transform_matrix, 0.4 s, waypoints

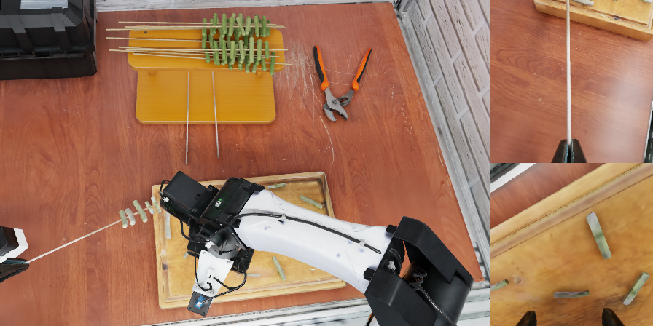R 178 -54 58, -1 0 -100, 37 93 0, 47. L 157 268 104, 30 -64 -71, -90 -43 1, 1. Camera -4 -5 872, 40 -11 -91, -5 -99 10
right matrix: -0.929 0.370 -0.006 0.178 0.371 0.929 -0.001 -0.054 0.005 -0.003 -1.000 0.058; gripper: 0.047
left matrix: 0.313 -0.903 0.295 0.157 -0.641 -0.430 -0.636 0.268 0.701 0.010 -0.713 0.104; gripper: 0.001

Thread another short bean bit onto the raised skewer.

right matrix: -0.929 0.370 -0.001 0.179 0.370 0.929 -0.006 -0.055 -0.002 -0.006 -1.000 0.057; gripper: 0.048
left matrix: 0.314 -0.900 0.302 0.157 -0.635 -0.436 -0.638 0.268 0.706 0.008 -0.709 0.104; gripper: 0.000
